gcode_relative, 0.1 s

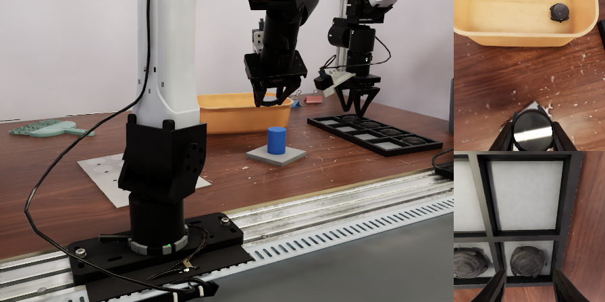R 361 -306 35, 4 0 -100, 100 -8 4, 47. L 257 2 108, 52 -19 -83, -25 -97 6, 38. Camera -429 419 266, 86 -41 -32, -43 -90 0

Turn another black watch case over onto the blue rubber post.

T1 G91 G1 X0.0 Y-0.4 Z0.2 A0.0 B0.0 C0.0 S45.6
T2 G91 G1 X9.3 Y-3.5 Z-0.9 A0.5 B-0.1 C-1.7 S31.0
